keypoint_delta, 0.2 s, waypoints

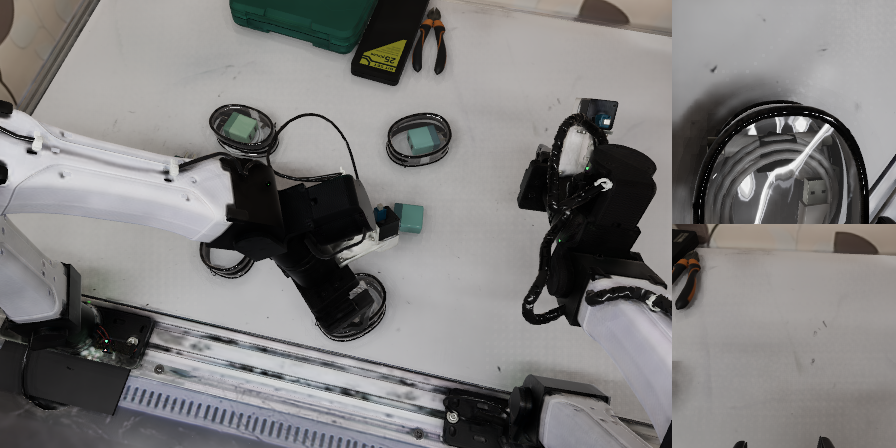R 287 571 371, 14 42 90, 99 0 -15, 28. L 5 656 204, 37 92 -13, 47 -31 -83, 92. Camera 698, 0 90 43, 100 0 0

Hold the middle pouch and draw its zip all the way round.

R500500500496500501504500499 L507515497501496493494502498
